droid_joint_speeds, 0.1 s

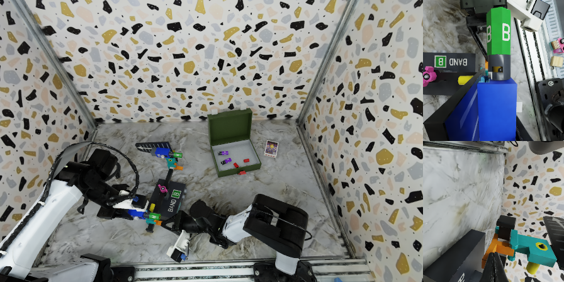R joints 63 103 32 50 -19 -99, 152 106 97, 13 93 -33, -1 34 94, 0. L joints -14 69 67 -85 24 87, 158 196 205, -6 -41 -91, -98 21 -3, 32. Camera -119 -55 884, 64 -2 -77, -3 -100 0

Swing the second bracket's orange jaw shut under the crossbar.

[0.00, -0.08, 0.02, -0.04, 0.00, 0.00, 1.00, 0.00, 0.00, 0.00, 0.01, 0.02, 0.00, 0.43]
